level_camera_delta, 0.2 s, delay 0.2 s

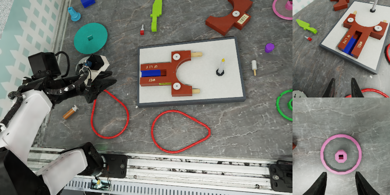R 366 636 521, -1 94 34, 100 0 3, 48. L -234 596 276, 67 60 43, 47 10 -88, 22. Camera 712, -19 93 32, 98 20 0

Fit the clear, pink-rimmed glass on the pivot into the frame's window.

R500500500500500500501 L496508497499502479499
